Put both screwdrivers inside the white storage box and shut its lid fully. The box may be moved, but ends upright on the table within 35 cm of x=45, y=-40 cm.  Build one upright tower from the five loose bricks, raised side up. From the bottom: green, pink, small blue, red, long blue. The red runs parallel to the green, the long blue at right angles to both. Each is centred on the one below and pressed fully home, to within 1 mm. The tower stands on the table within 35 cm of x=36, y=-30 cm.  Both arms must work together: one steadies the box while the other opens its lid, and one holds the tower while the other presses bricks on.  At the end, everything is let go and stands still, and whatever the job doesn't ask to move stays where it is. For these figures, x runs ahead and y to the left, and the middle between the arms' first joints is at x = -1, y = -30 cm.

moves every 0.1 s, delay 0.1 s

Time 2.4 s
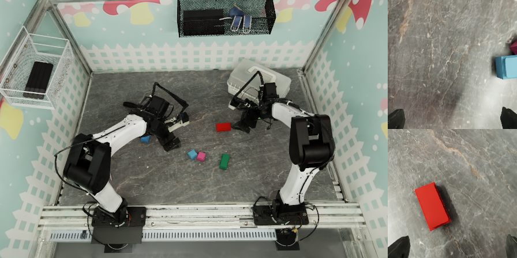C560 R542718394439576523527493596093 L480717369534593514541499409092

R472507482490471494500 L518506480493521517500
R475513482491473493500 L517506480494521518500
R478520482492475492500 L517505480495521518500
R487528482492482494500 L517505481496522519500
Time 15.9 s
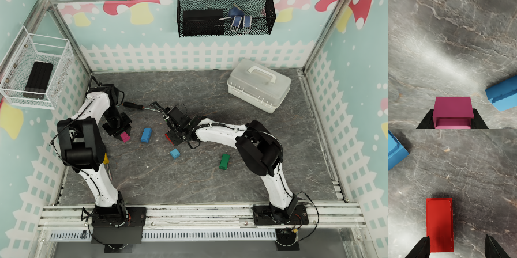C560 R480718379469585543579498561053 L424718372509599488576501564030

R541436505502516503505
R549437502503521503505
R550448494504524504506
R550464488503526503500
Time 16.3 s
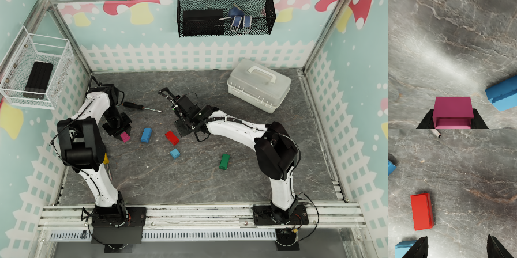C560 R493702380476584549588498547058 L424718372509599488576501564031

R538480489501521501500
R536487489501522501500
R538488487502523502500
R531486489503519502500
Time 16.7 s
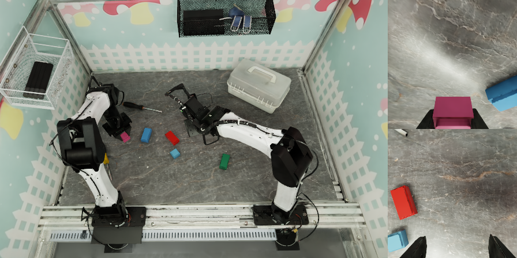C560 R505702375489585551596497527060 L424718372509599488576501564031

R532483488504520503505
R532484486505522504505
R528488486504518503500
R529492483504519503500
